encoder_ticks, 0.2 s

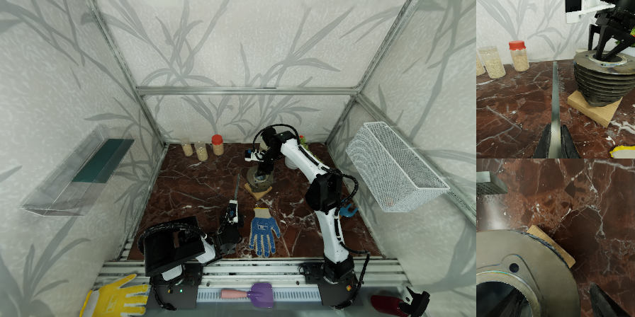R joints 25 134 131 -75 -17 -54, 435 -55 128, 6 34 -94, 98 -18 0, 65. L joints -66 100 15 75 -61 -7, 248 76 118, 99 -13 -11, -13 -99 -1, 8. Camera -50 61 798, 64 0 -77, -1 -100 0
2334,3578,3539,1191,1860,1433,65,1293,3186,2224,2899,1356,1965,8

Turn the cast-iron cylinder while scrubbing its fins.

2333,3579,3540,1194,1855,1433,24,1293,3186,2224,2899,1356,1965,0
